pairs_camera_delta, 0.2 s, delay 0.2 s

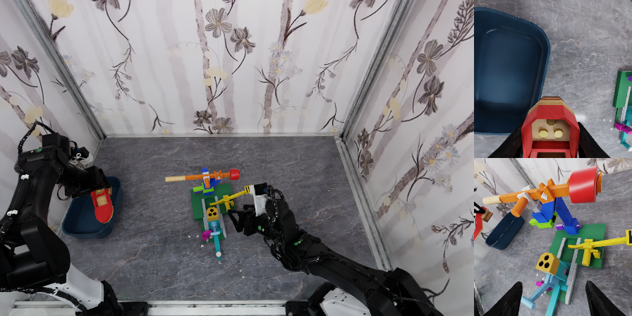R 7 167 819, -69 -24 68, 71 -6 70, 63. L -447 98 844, 15 37 92, 94 -34 -2, 49. Camera 903, 0 -64 -77

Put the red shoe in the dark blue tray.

R: position x=+21 y=-2 z=+2 rotation rx=+3.8 ry=+4.9 rz=-11.1 grip=-1 | L: position x=-59 y=-2 z=+40 rotation rx=-5.3 ry=-6.7 rz=+4.9 grip=-43
